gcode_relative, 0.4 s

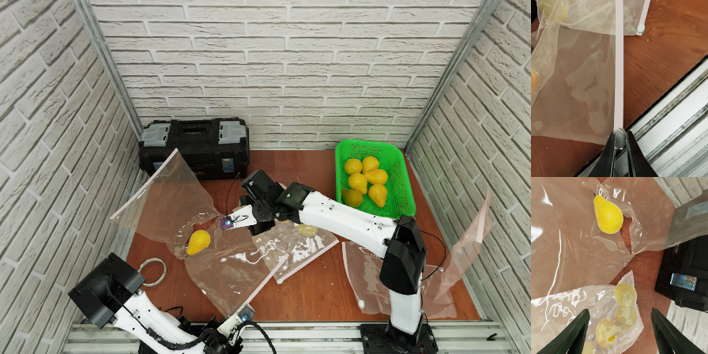R 296 117 179, 33 47 -82, 80 32 51, 68. L 36 156 52, 65 -23 -72, -62 -72 -32, 12. Camera -127 67 883, 63 -1 -78, -1 -100 0

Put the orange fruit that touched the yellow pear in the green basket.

T1 G91 G1 X-8.5 Y48.0 Z-28.8 A-0.7 B-1.3 C6.6 S68.0
T2 G91 G1 X0.0 Y0.0 Z0.0 A0.0 B0.0 C0.0 S9.4
